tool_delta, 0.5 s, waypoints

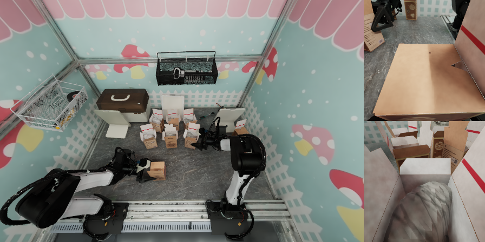R 80 730 436, -91 31 27, 28 1 96, 69. L -154 728 231, 94 33 0, 2 -5 -100, 70. Camera 795, 0 77 63, 100 0 0

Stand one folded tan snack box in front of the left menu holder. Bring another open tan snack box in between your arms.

R522497492500499502494 L520500493501501502493
